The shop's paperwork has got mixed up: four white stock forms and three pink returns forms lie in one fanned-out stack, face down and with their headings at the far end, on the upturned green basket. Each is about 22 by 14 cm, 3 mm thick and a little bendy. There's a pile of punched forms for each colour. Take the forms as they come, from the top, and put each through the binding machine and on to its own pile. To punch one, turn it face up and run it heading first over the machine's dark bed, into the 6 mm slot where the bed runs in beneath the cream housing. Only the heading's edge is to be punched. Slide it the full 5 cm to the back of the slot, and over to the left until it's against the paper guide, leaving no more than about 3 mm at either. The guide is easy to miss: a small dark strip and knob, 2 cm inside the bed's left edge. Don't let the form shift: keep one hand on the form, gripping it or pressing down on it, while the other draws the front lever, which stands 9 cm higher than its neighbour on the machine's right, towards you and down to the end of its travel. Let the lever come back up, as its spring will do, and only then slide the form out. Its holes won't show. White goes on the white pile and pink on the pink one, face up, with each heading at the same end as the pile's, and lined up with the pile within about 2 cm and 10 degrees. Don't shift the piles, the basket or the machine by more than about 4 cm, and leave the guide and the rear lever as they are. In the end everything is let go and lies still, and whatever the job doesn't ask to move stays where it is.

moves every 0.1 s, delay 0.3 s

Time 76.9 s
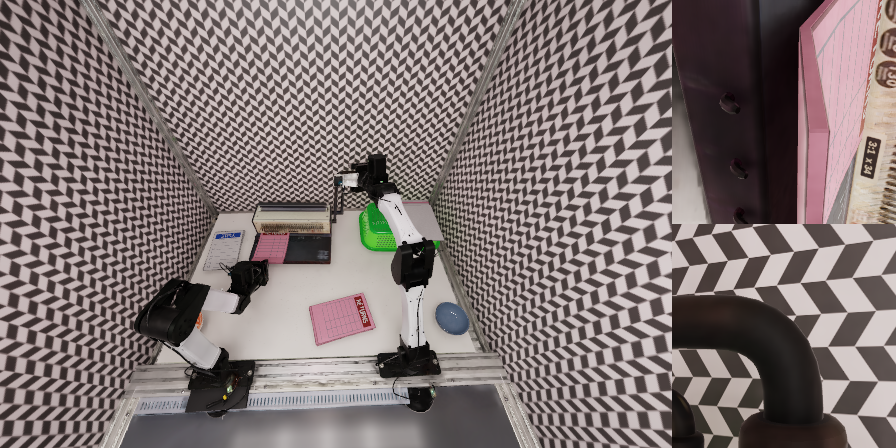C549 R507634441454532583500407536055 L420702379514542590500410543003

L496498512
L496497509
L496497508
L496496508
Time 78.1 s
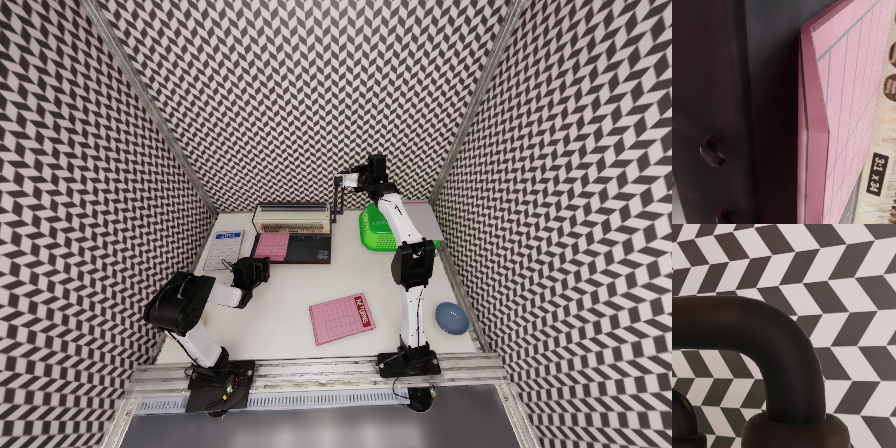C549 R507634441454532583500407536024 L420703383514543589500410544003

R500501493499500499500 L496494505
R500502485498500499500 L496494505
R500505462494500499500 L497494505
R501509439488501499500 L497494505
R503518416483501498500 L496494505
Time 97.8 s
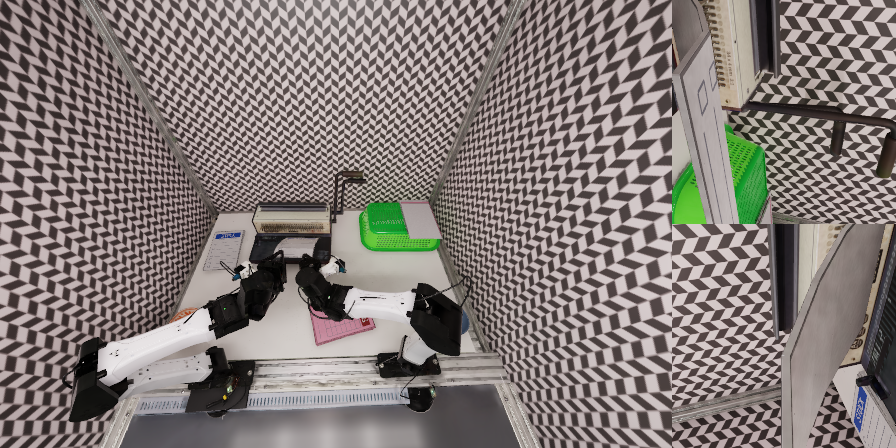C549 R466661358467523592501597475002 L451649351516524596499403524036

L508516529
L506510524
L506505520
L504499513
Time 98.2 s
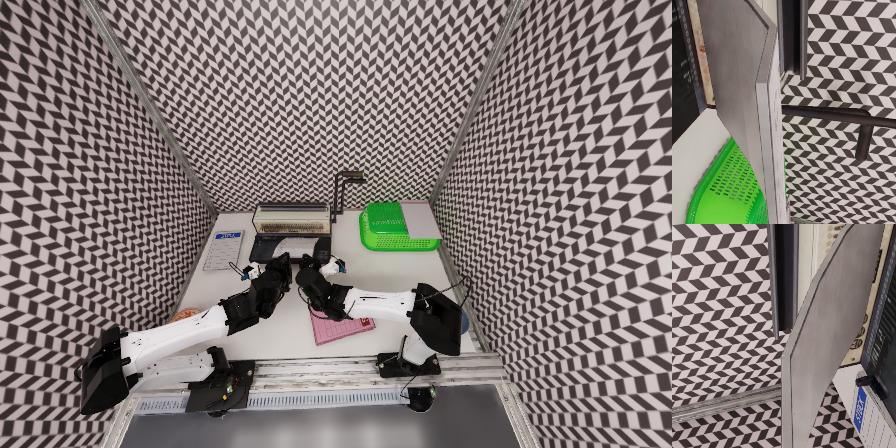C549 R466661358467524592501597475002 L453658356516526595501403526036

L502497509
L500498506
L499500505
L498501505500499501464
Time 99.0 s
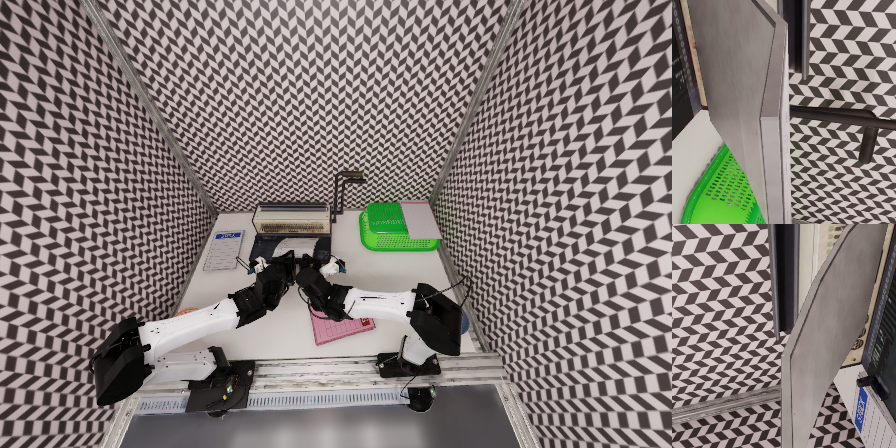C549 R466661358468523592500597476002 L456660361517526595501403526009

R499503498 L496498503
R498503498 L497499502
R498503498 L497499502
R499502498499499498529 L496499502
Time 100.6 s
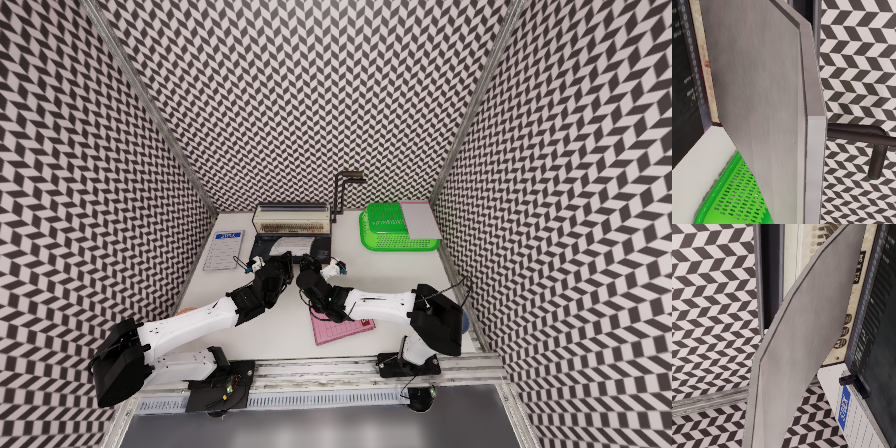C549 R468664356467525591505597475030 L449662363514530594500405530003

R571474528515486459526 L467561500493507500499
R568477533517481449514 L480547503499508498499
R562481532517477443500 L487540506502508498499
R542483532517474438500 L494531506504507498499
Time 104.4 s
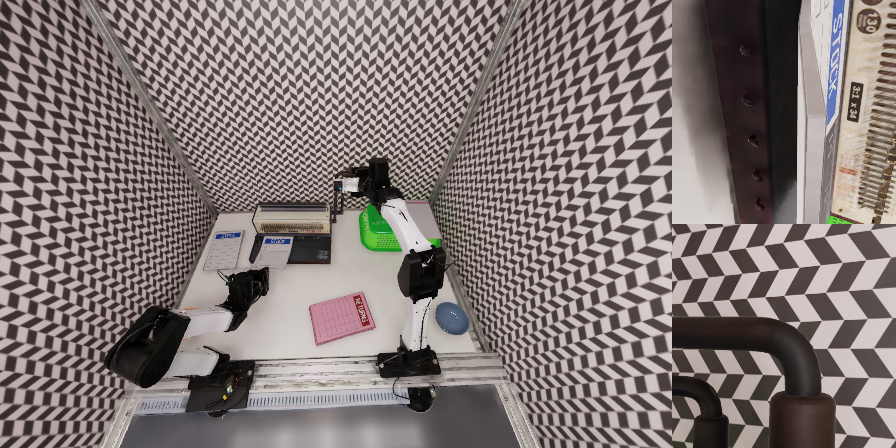C549 R506631432454532583499407536055 L423697367515540590500409541003

R500506517 L491497522503499500499
R499503508 L494492528504498500499
R499500503 L494490531505498501499
R499498500 L494492530504497501499
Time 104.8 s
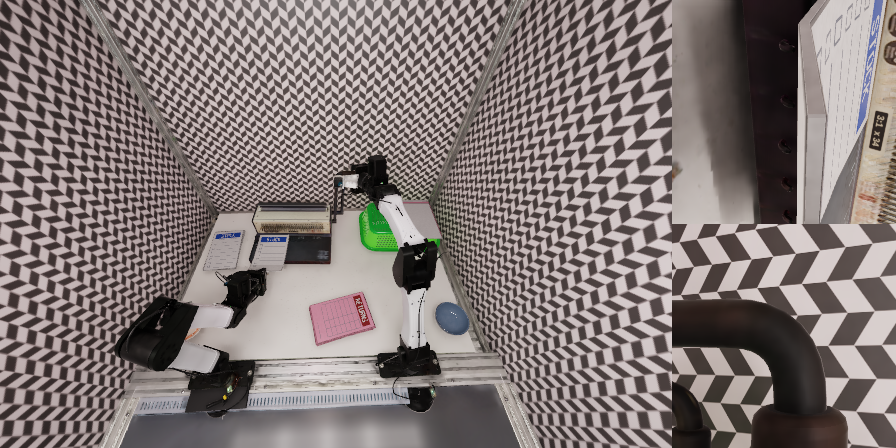C549 R507634439454532583499407536055 L420701368514543589500410544003

R499497500 L494495527503498501499
L494496524503498500499
L494497522502498500499
R499501500499500500466 L495497520502497501499
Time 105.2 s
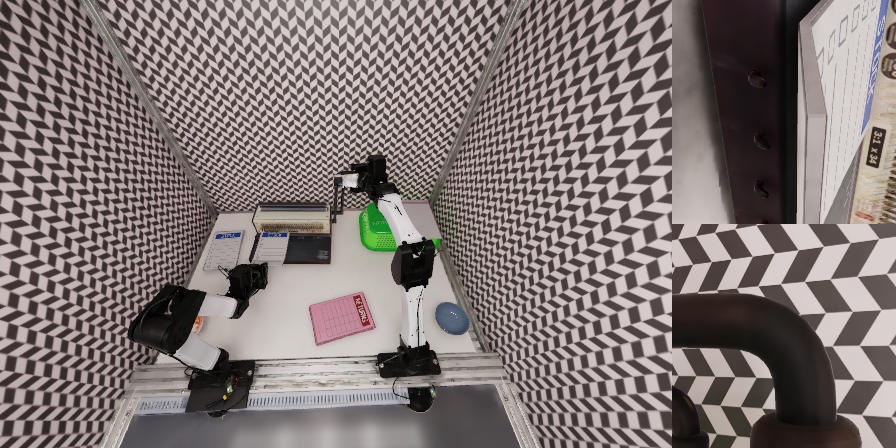C549 R507634441454532583499407536055 L420701376514543589500410543003

R500501500500500500466 L495497519502497501499
R500500500500500500482 L495498515502498501499
L494499511
L494498509
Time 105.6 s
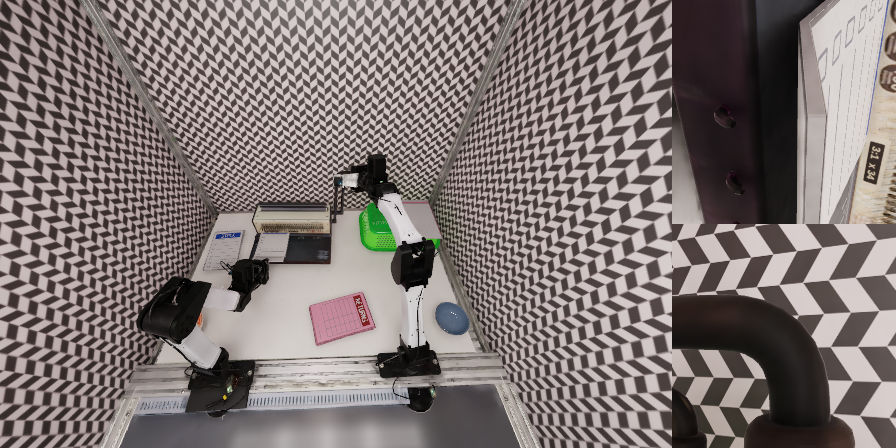C549 R507634441454532583500407536032 L420702381514543589499410544003

L495496508502498500499
L495495509502498500499
L495495508502498500499
L495496508502498500499
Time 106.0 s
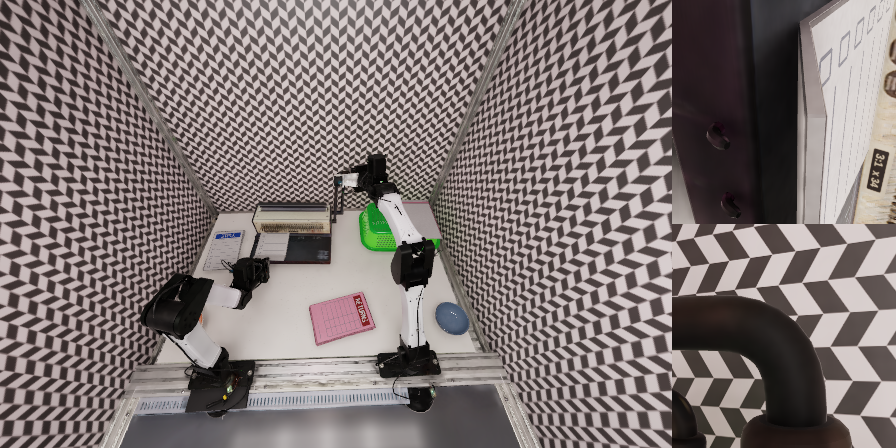C549 R507634441454532583500407536024 L420703382514544589500410544003

L495495507502498500499
L495495507502498500499
L495495507502498500499
R500501492499500500500 L495495507502497500499
R500501484498500500500 L495495507502497501499
R500504461494500500500 L495495507502497501499
R501508439489500499500 L495495507502497500499
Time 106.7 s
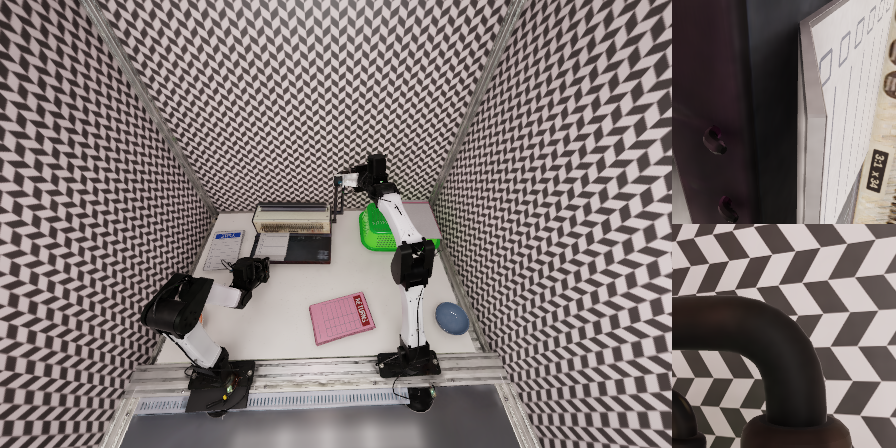C549 R507634441454532583500407536024 L420703382515544589500410544003

R502518417484501499500 L495495507502497500499
R501527405481502499500 L495495507502497500499
R501543403480502498500 L495495507502497500499
R501553406480502498500 L495495507502497501499
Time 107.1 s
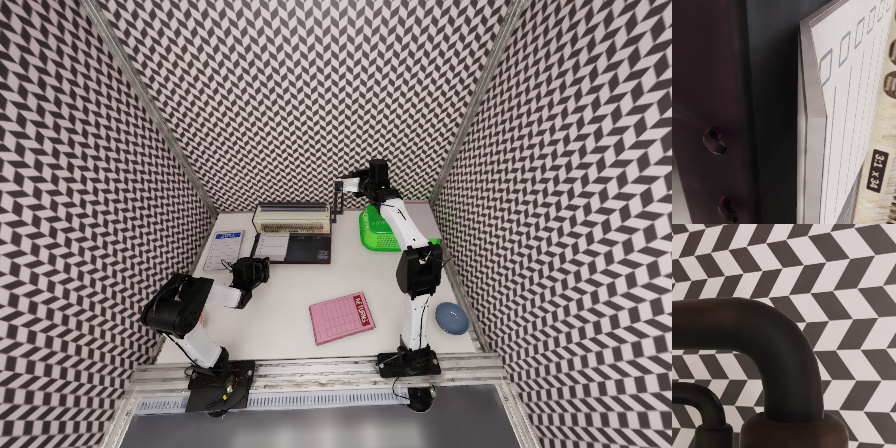C549 R507634430452533581501407537024 L420703382515544589500410544003

R501566413482502499511 L495495507502497500499
R500577419485503499511 L495495507502497500499
R500586431490503499507 L495495507502497500499
R500590443494504499500 L495495507502497501499
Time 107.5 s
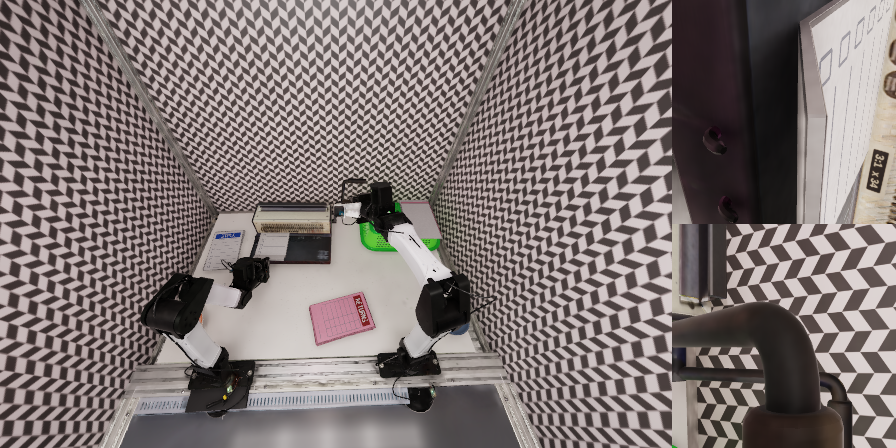C549 R506643401452543577500413548026 L420703382515544589500410544003

R500590457496504499500 L495495507502497501499
R501588467498504498500 L495495507502497500499
R503579477500504499500 L495495507502497500499
R503571484502504499500 L495495507502497500499
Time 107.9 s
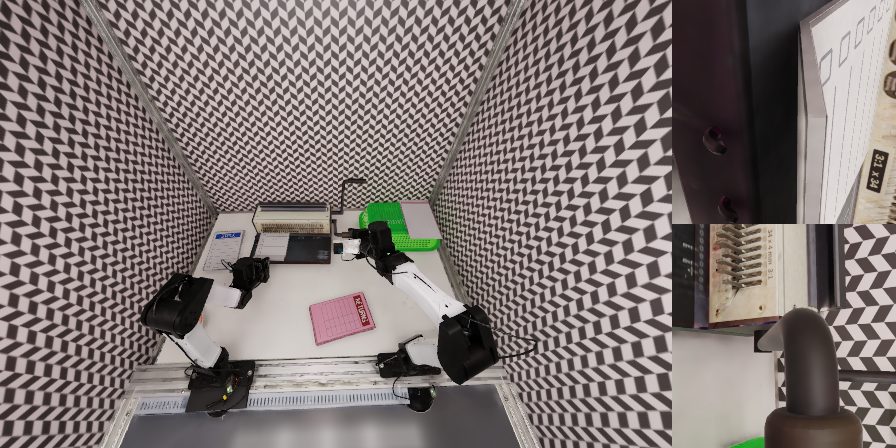C549 R505667377451544575499413550035 L420703382515544589500410544003

R503563490501504500500 L495495507502497500499
R504556493501504500500 L495495507502497500499
R504546494501504500500 L495495507502497500499
R504540495500504500500 L495495507502497500499
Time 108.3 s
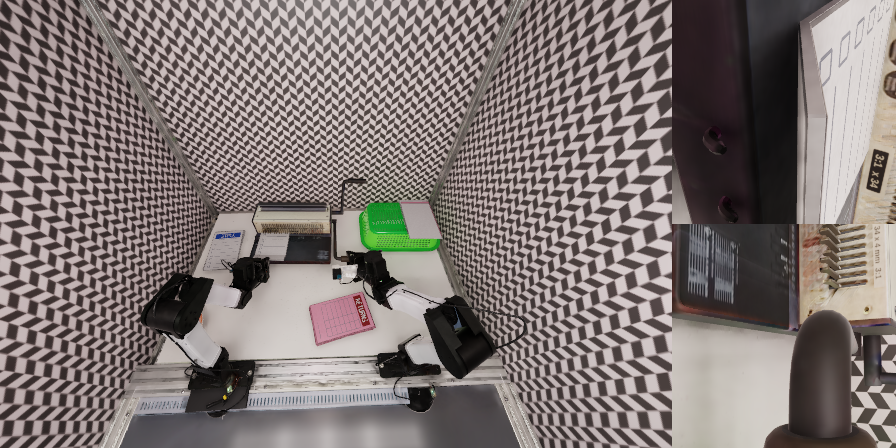C549 R504689372451541577499412547035 L420703382515544589500410544003

R505535495499503499500 L495495507502497500499
R505534494497503498500 L495495507502497500499
R506532492495502497500 L495495507502497500499
R506530491494502497500 L495495507502497500499
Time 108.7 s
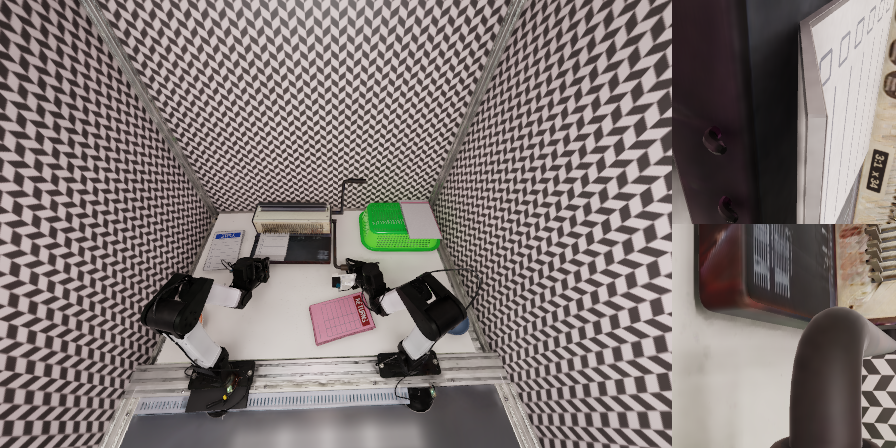C549 R504698373451535580501409541035 L420703382515544589500410544003

R506526491493502497500 L495495507502497500499
R506526491491502497500 L495495507502497500499
R505526490490502496500 L495495507502497500499
R506528490489502496500 L495495507502497500499
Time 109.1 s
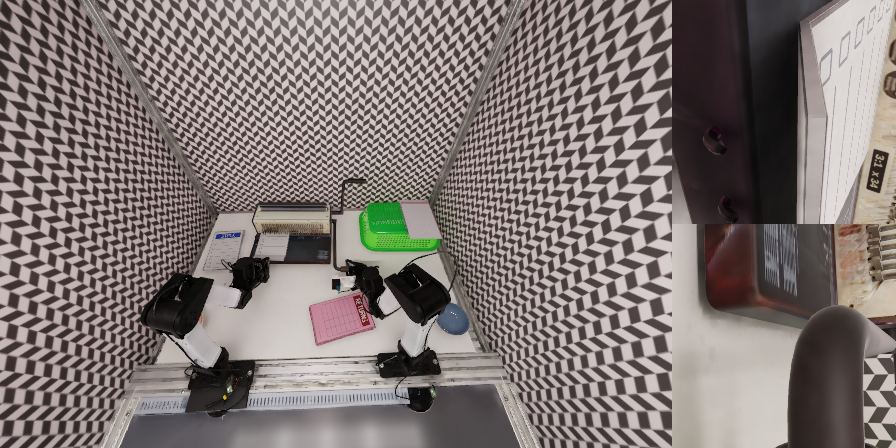C549 R504700373451531581502407537035 L420703382515544589500410544003

R506528490489502496500 L495495507502497501499
R506528490489502496500 L495495507502497500499
R506528490489502496500 L495495507502497500499
R506528490489502496500 L495495507502497500499
R506522489488502496510 L495495507502497500499
R506515489488502496510 L495495507502497500499
R506492491487502496506 L495495507502497500499
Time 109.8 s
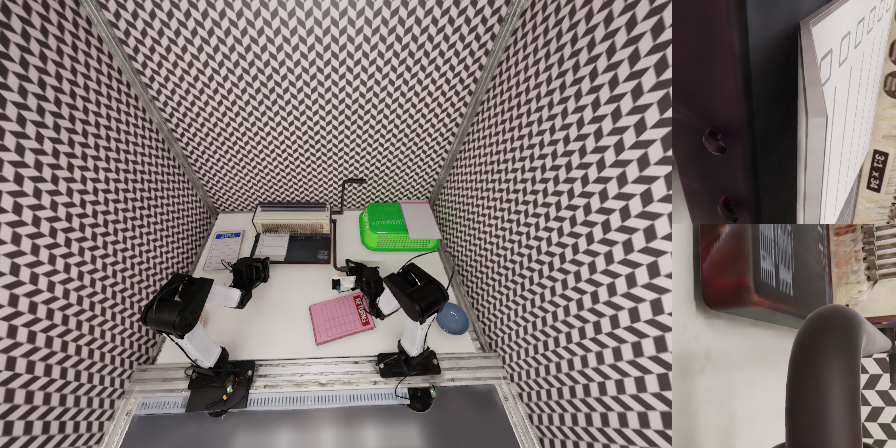C549 R504700373451531582502407536035 L420703382515544589500410544003

R506472492485502497500 L495495507502497500499
R508455497482502497500 L495495507502497500499
R508452499477501496500 L495495507502497500499
R515463503472500494500 L495495507502497500499
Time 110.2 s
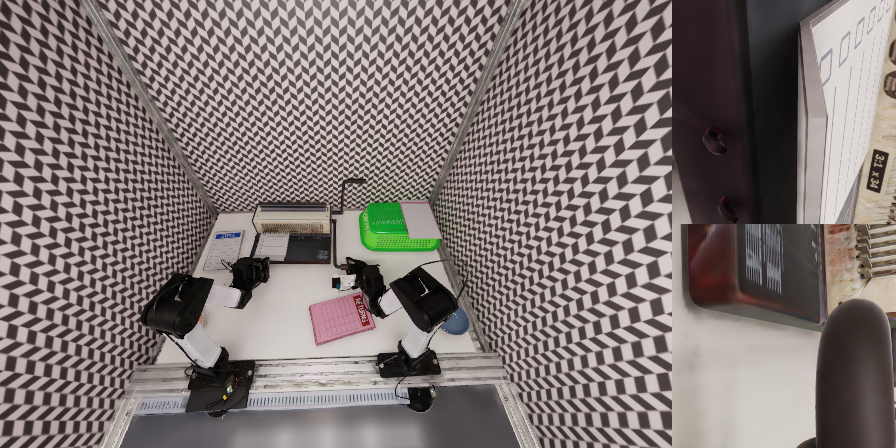C549 R504695373452532582502407537045 L420703382515544589500410544003

R521472506469499493500 L495495507502497500499
R539485506471499494500 L495495507502497500499
R552490505475500494500 L495495507502497500499
R566511496480506493500 L495495507502497500499
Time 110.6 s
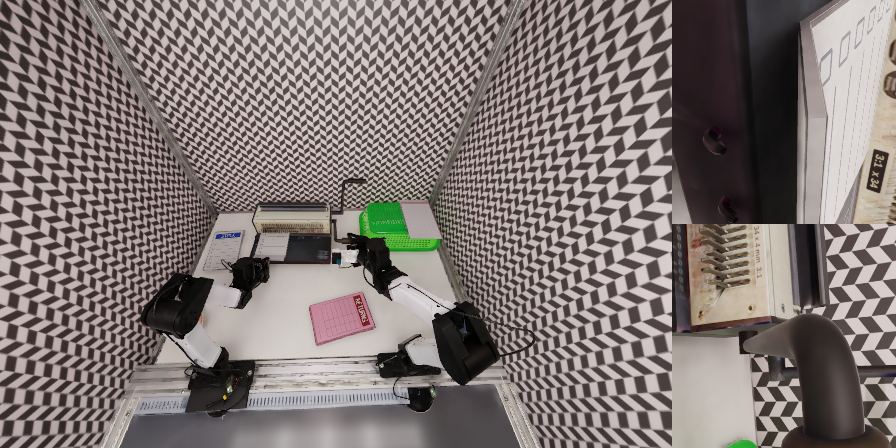C549 R505664381453532582505408538045 L420703382515544589500410544003

R572524490484512493500 L495495507502497500499
R577540481490522491485 L495495507502497500499
R579535478500530490485 L495495507502497500499
R582530479507538487492 L495495507502497500499
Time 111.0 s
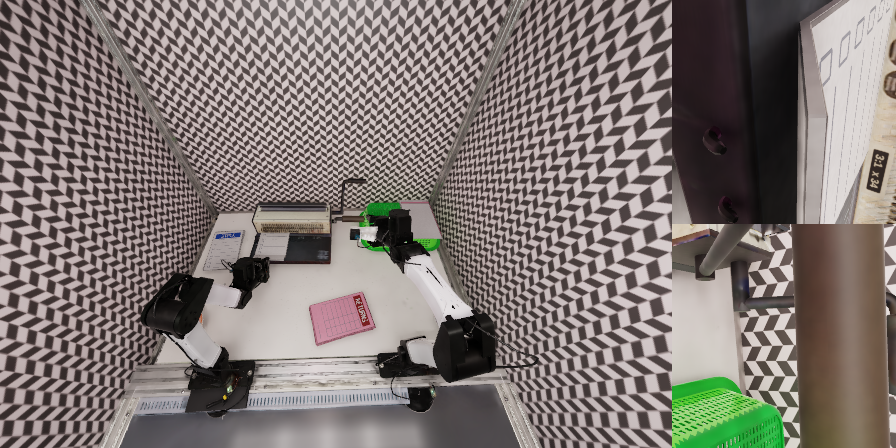C549 R525653388461544581504413550046 L420703382515544589500410544003

R588523486513543485500 L495495507502497500499
R588515492516544484500 L495495507502497500499
R587509494518544485500 L495495507502497500499
R567497497518535488500 L495495507502497500499
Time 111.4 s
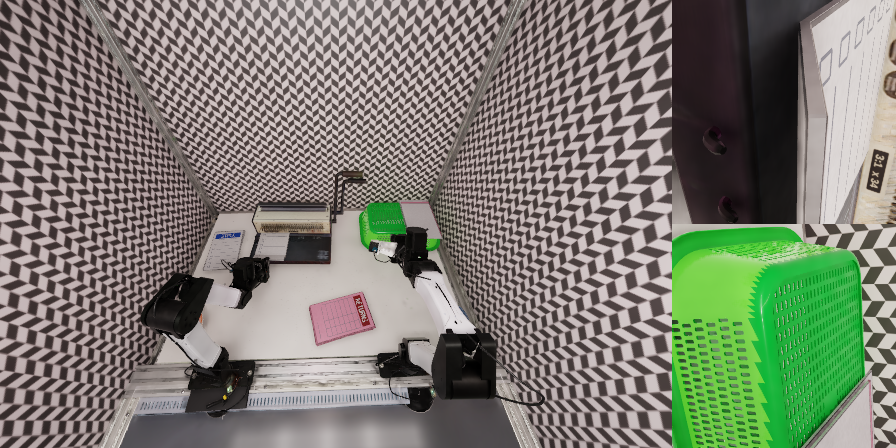C549 R549670380490554584509417555032 L420703382515544589500410544003

R551489500517528491500 L495495507502497500499
R531483502514518495500 L495495507502497500499
R519482501511512498500 L495495507502497500499
R511485500509508500500 L495495507502497500499
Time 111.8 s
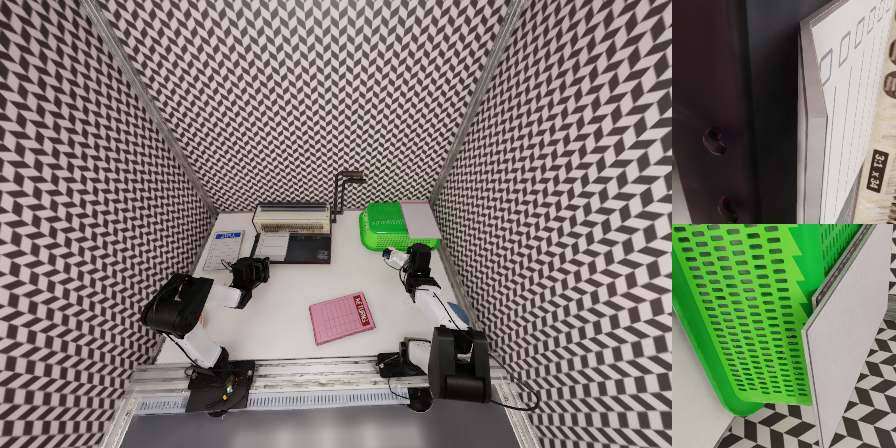C549 R571680377529546584513411544032 L420703382515544589500410544003

R508489499507506501500 L495495507502497500499
R507492499506505501500 L495495507502497500499
R506493498505505501500 L495495507502497500499
R505495498504504501500 L495495507502497500499
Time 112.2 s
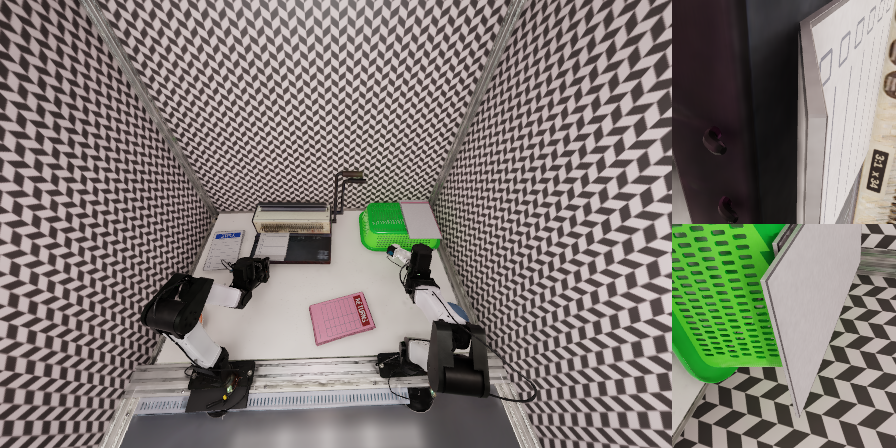C549 R575677377538539584513408537032 L420703382515544589500410544003

R503496498503502501500 L495495507502497500499
R501497499 L495495507502497500499
R500497499 L495495507502497500499
R499497500 L495495507502497500499
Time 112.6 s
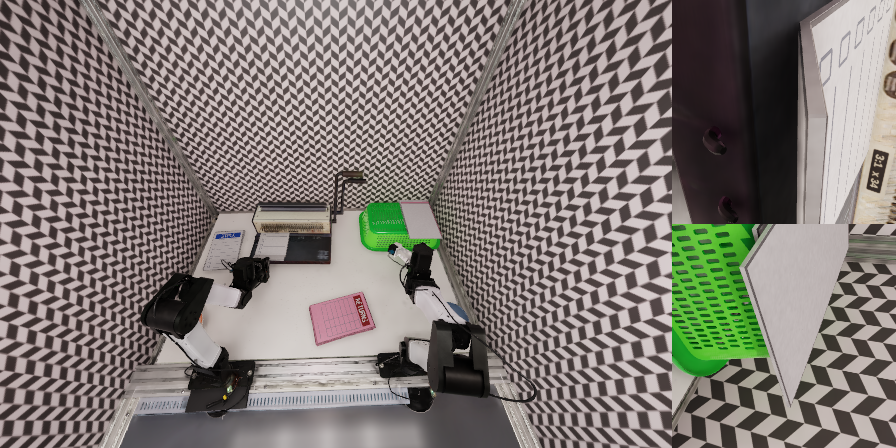C549 R577676377541537584514407534032 L420703382515544589500410544003

R499498500 L495495507502497500499
L495495507502497500499
L495495507502497500499
L495495507502497500499
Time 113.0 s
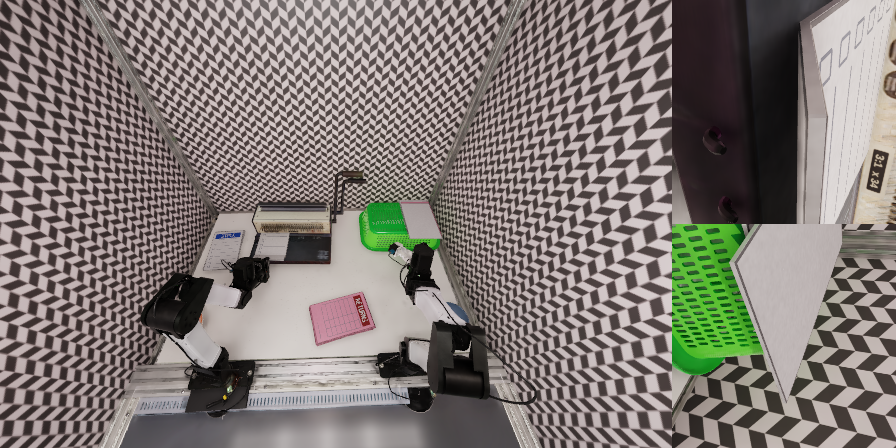C549 R577676377541536584515407532032 L420703382515544589500410544003

R500504503501499499505 L497495506502498500499
R500508506502498498505 L498495504503498500499
R501520515507494494500 L502495500503500500499
R501530523510491491500 L506495495503502500499
R500530531514489489500 L511494486504503500499
R498514538520487488500 L516493476504504500499
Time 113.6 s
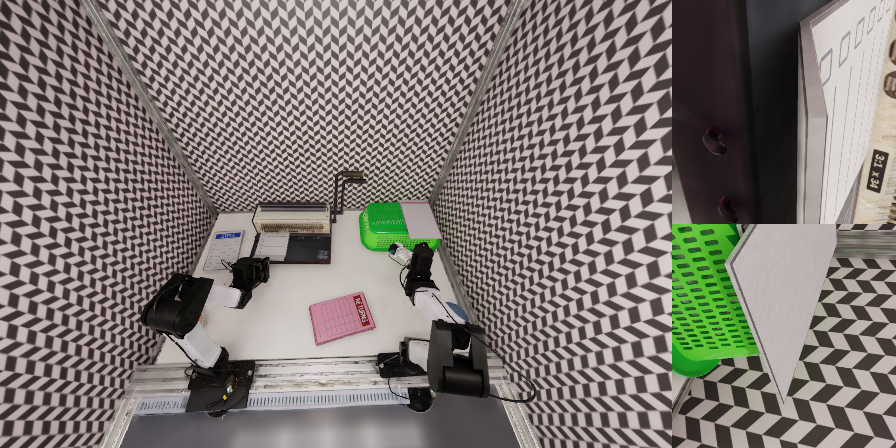C549 R578678378542533585514405529035 L420703382515544589500410544003

R496487543525489490500 L516491463503503500499
R496473542526492492500 L516487456503502500499
R495463540524494493500 L510476456
R496468536519496495500 L505469458502498499499
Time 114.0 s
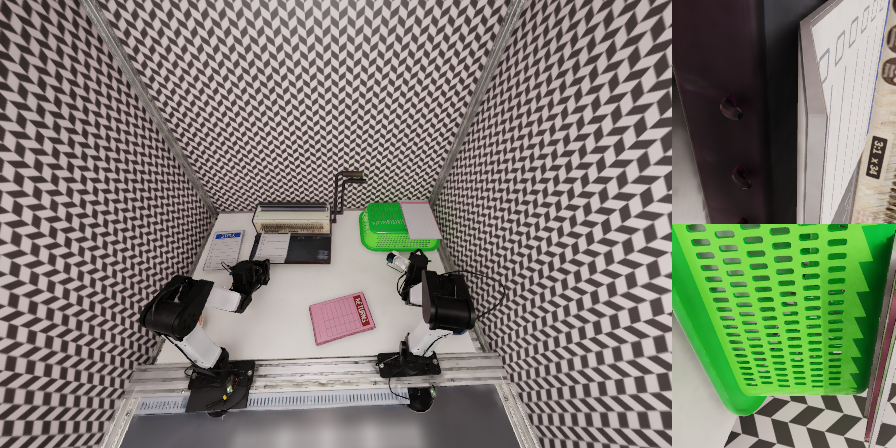C549 R579696384538531587507405530035 L421702378516542589501409542003

R496481526512497496500 L500454466500496500499
R495490520507497497500 L497447471497496501499
R494497515503497498500 L485446480493495502499
R493499512501497498500 L476446487492495503499
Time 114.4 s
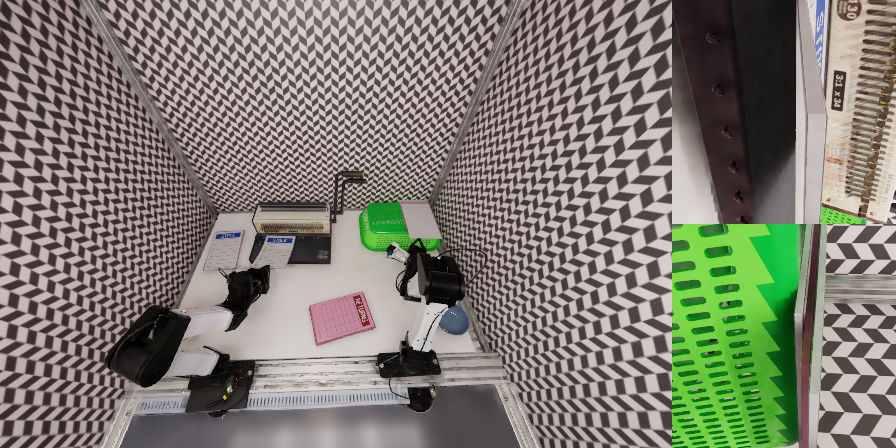C549 R580689395536509593502400508035 L426687365519532593500406533003

R493502509500497498500 L459459491491496504499
R494504507499497498500 L445470494492497504499
R494505506499497499500 L436481496494500504499
R494505506499497498500 L438484498498504503499
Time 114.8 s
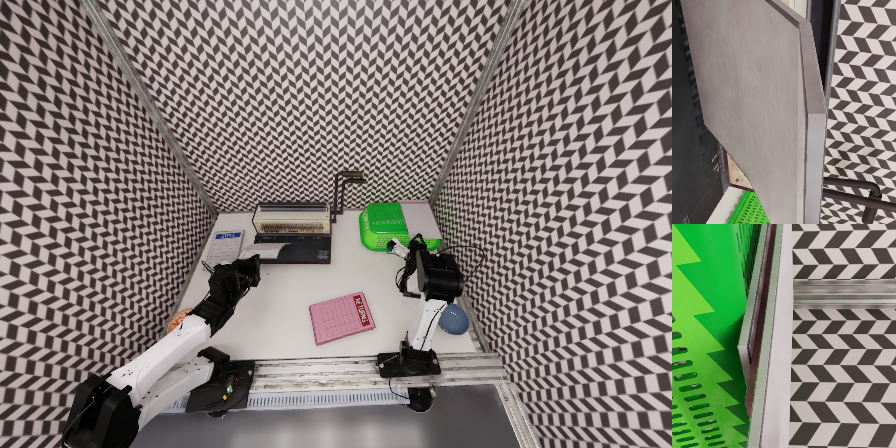C549 R580687397536505593501400505035 L421664363514528595496404528003

R494505506499497498500 L441487502501507501499
R494504505 L444488506505510501499
R495501504 L455488515506512501499
R498499502 L464485522509513502499
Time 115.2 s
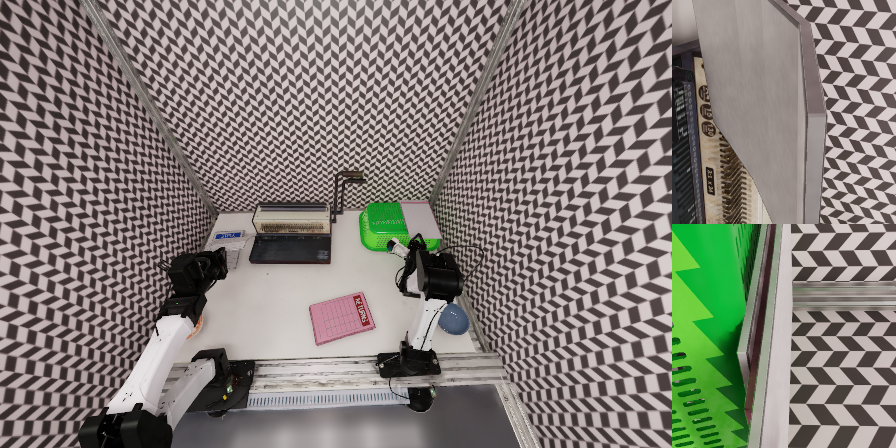C549 R580687398535505593501400505035 L392656363499531595494405531003

R500499501500500500465 L480479532510513503499
R500501500500500500465 L489472538512511505499
R501501500500501500486 L493472542511509506499
L493476544509506505499
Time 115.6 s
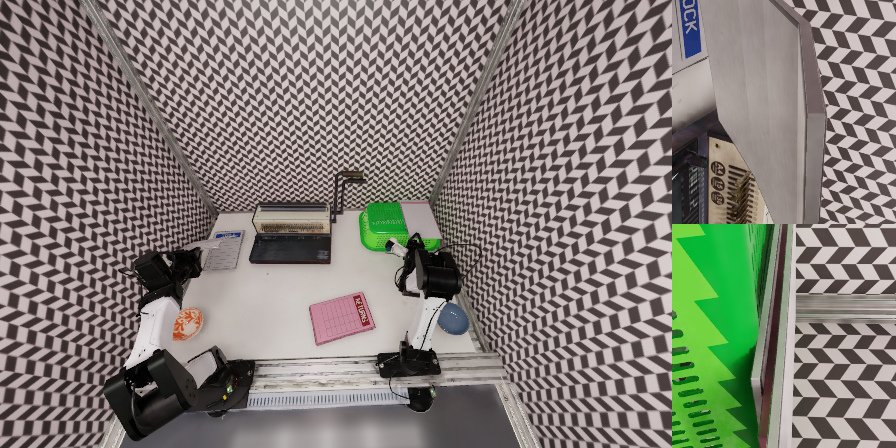C549 R579688399533505594499400505015 L370660368501534594489407534003

L494480545507505504499
L495482546506504504499
L495488542506503503499
L494493538506501503499
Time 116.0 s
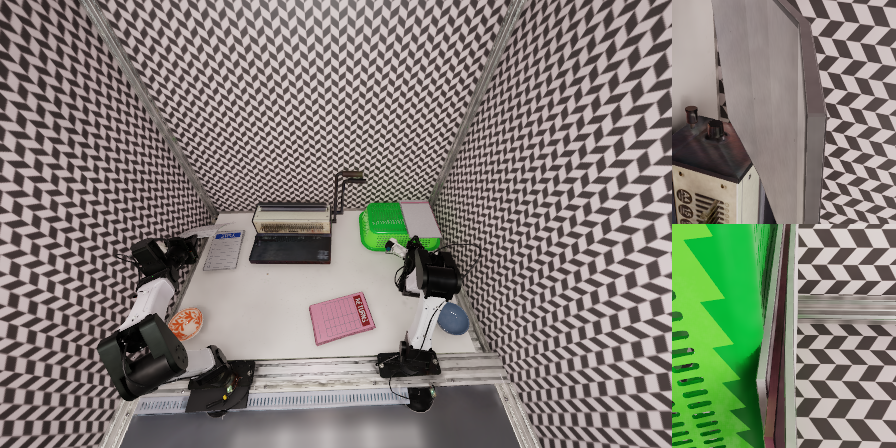C549 R579688399533505594499400506002 L365657382505530595492405530003

R500494498 L496507528505501502499
R500489497 L498518521505501502499
R501478494 L501529512505501502499
R501467491 L504539506504501502499
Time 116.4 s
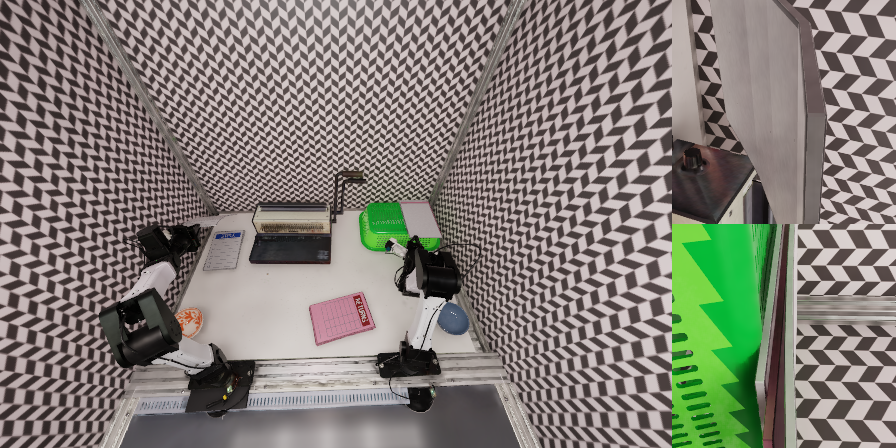C549 R579688399533505594499400506002 L362659392506529595494405530003

R501466490 L507543496502501501499
R501477490 L507540489501501502499
R502497492495500501499 L507534480499501502499
R502508494493500501499 L506532474497502503499
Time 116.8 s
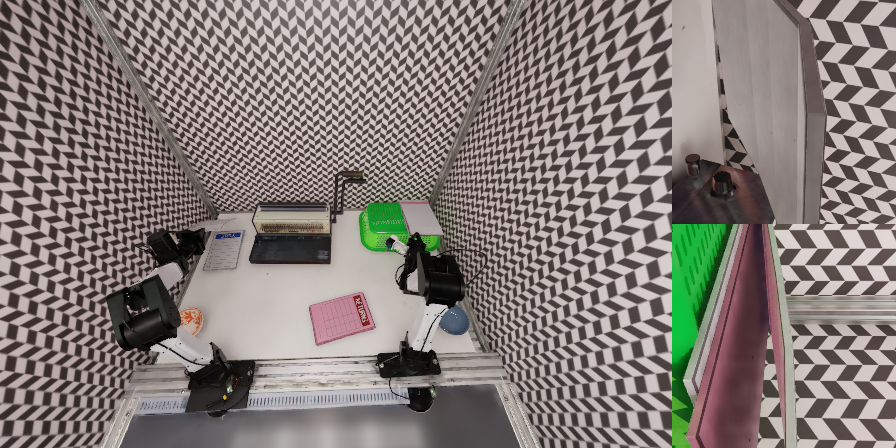C549 R578680399533502594499400502002 L360672395506530595493405530003

R502509495494500501499 L505537473494502503499
R502505494497501501499 L505541473492502502499
R503501494 L507540480492503502499
R503499494 L507542485492504501499
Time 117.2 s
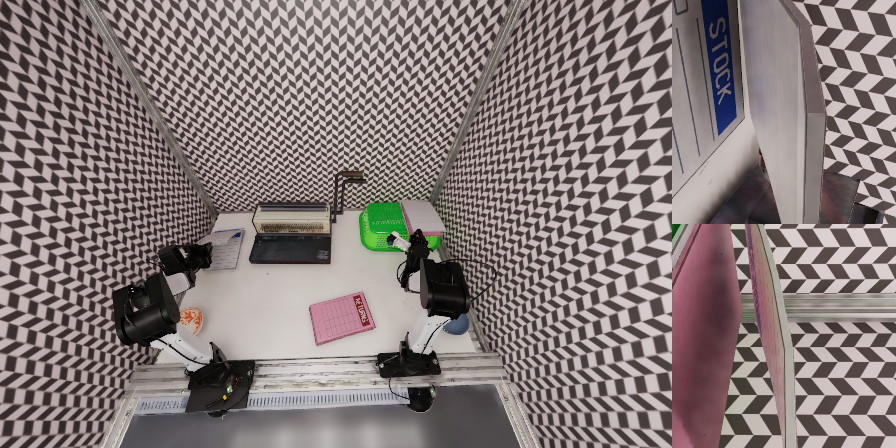C549 R578676398533504594499400504002 L362689386505538593492408538003

R502499495 L506537490494503501499
R501498497 L505531492496503501499
L505520494499503501499
L504513496
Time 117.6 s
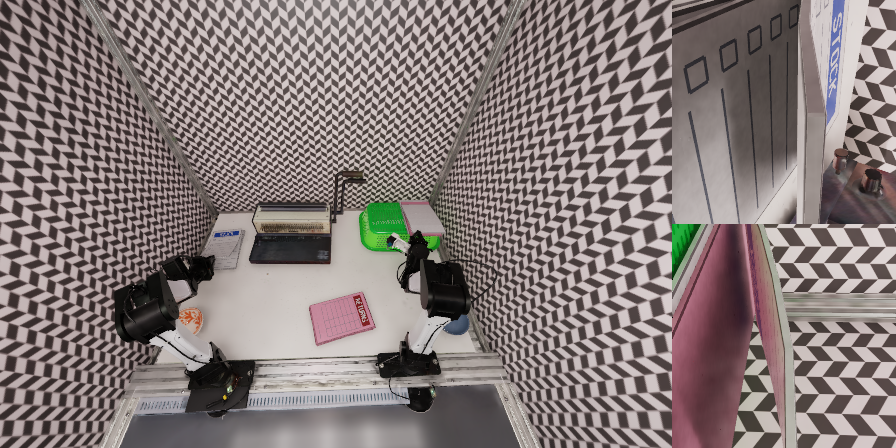C549 R578677397533505594500400505002 L363702381506547588492412547003

L504507497
L505504497
L505503497
L506503497
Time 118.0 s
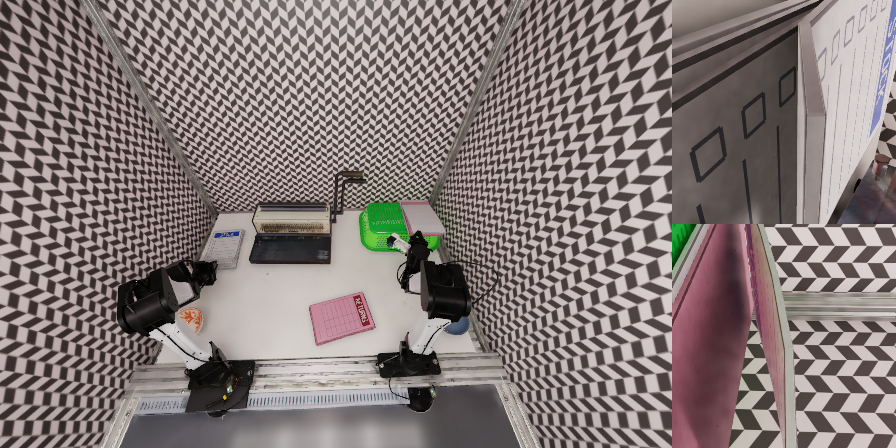C549 R578677397533505594500400506002 L363707380506548588494413548003

L506504497
L506504497
L506504497
L505503498
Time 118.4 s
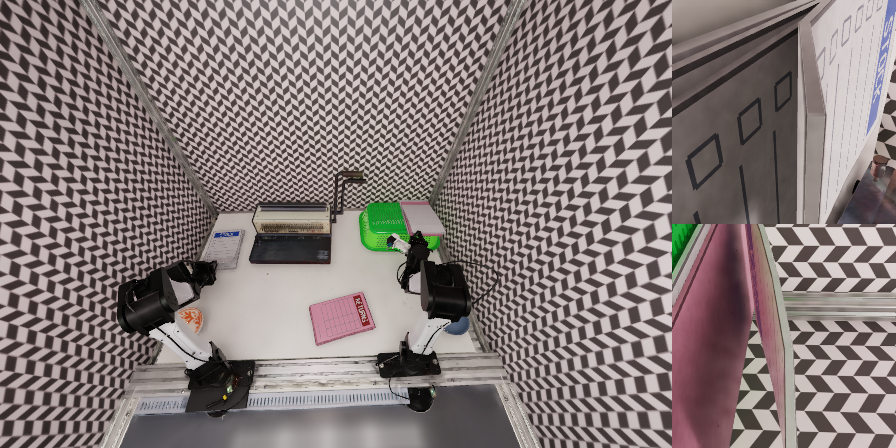C549 R578677397533505594500400506002 L363706380506547588495412547003

L504502499
L502501500
L502501500
hold
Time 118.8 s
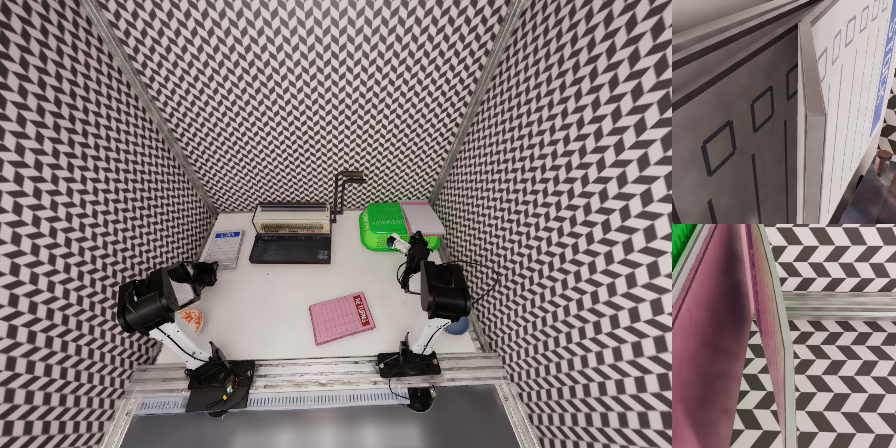C549 R578677397533505594500400505002 L364707379507547588495412548003

hold
hold
R497495498500499502499 L500500500499500500521
R495491495501499503499 L501499500499500500521
R487477488502498508499 L500498501498500500514
